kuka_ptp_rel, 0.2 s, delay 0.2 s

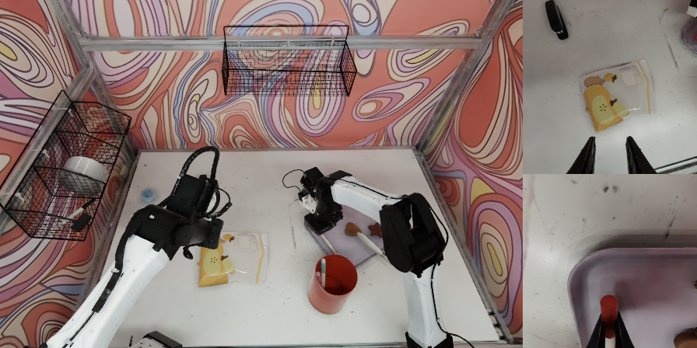R joints 27 125 93 -58 1 -3, 367 -117 22, 0 -1 -100, 50 -87 1, 10. L joints -25 68 70 -64 -5 -8, 258 197 233, 47 -13 -88, -27 -96 0, 30. Camera -109 71 890, 64 0 -77, -1 -100 -1

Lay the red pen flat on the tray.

R: PTP_REL {A1 0.02, A2 -0.02, A3 -0.07, A4 0.04, A5 0.10, A6 -0.11}
R: GRIP(9.4)
L: GRIP(29.4)
